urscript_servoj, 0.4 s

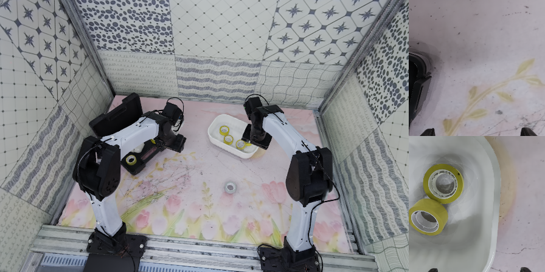R joints 18 116 101 -64 11 41, 419 -189 111, 21 -11 -97, -39 -92 2, 56. L joints -22 107 81 -47 -1 -4, 389 156 87, 26 -11 -96, -30 -95 2, 67. Camera -106 -6 886, 57 4 -82, 9 -100 1
servoj([0.3203, 2.0297, 1.7595, -1.1226, 0.1930, 0.7171]) # right
rq_move(103) # right
servoj([-0.3889, 1.8589, 1.4161, -0.8217, -0.0135, -0.0685]) # left
rq_move(72) # left

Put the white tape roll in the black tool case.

servoj([0.2366, 1.7731, 1.4497, -0.9251, 0.2096, 0.5488]) # right
rq_move(102) # right
servoj([-0.5982, 1.7802, 1.4045, -0.8889, -0.1117, -0.2880]) # left
rq_move(71) # left
